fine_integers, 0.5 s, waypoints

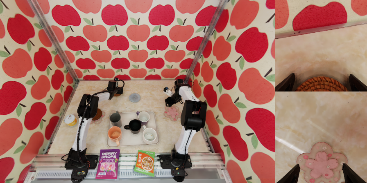R 402 -330 78, 17 13 -98, 54 -84 -2, 77. L 628 133 14, 80 -16 -58, -21 -98 -1, 92. Camera -126 -50 868, 64 -1 -77, -1 -100 1
40179,-33010,7837,-29260,-8583,-3038,7734,62834,13321,1430,27061,-2908,13887,9211

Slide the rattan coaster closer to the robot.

40186,-32993,7858,-29262,-8586,-3044,7768,57314,13603,-740,27711,-2868,12628,9240
